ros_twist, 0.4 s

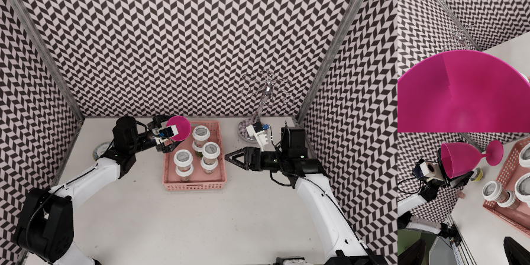R 291 -139 292, 27 93 -27, 48 -37 -80, 93. L 423 38 281, 52 -85 -10, -68 -35 -64, 77. Camera -104 -26 884, 64 -1 -76, -1 -100 1

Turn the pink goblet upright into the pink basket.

right_twist: {linear: {x: 0.054, y: -0.058, z: 0.004}, angular: {x: -0.39, y: -0.60, z: 0.06}}
right_gripper: {position: 0.094}
left_twist: {linear: {x: 0.119, y: 0.002, z: -0.042}, angular: {x: -0.19, y: 0.53, z: 0.40}}
left_gripper: {position: 0.073}
